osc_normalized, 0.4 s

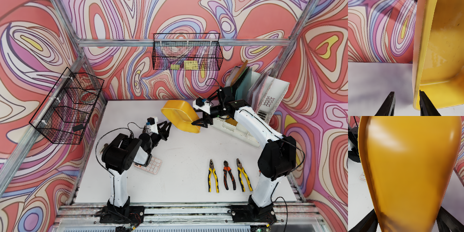R 394 -41 240, 12 86 -49, 99 -10 8, 75. L 423 98 146, 80 -59 11, -58 -72 39, 31. Camera -120 59 885, 63 0 -78, -1 -100 -1

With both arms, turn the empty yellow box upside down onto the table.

[-0.004, 0.001, -0.044, -0.041, -0.088, 0.032, 0.22, -0.233, 0.254, -0.112, -0.063, 0.429, 0.382, -0.05]
